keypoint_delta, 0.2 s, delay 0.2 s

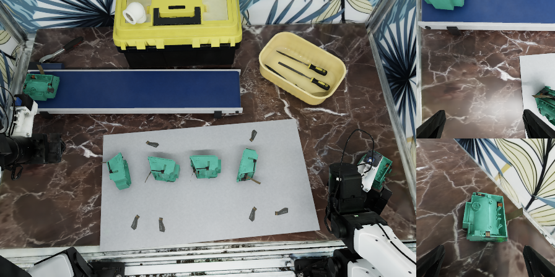R 401 816 231, 63 55 55, 76 -27 -60, 92. L -392 728 288, 1 91 42, 100 -1 1, 93. Camera 871, 0 92 39, 100 0 0

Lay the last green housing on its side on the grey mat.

R514505522493493509502496503 L500500500495500500504500500
